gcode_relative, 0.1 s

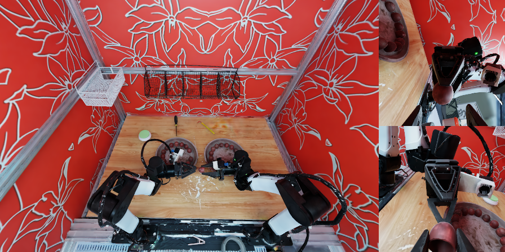R 243 -11 163, -2 100 -9, 97 4 24, 29. L 244 41 163, 10 -99 -1, -22 -4 97, 51. Camera -92 60 861, 66 0 -75, 1 -100 1

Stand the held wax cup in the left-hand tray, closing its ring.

T1 G91 G1 X0.0 Y0.0 Z0.0 A0.0 B0.0 C0.0 S23.3
T2 G91 G1 X0.4 Y-1.4 Z-0.2 A0.0 B0.0 C-0.4 S51.6
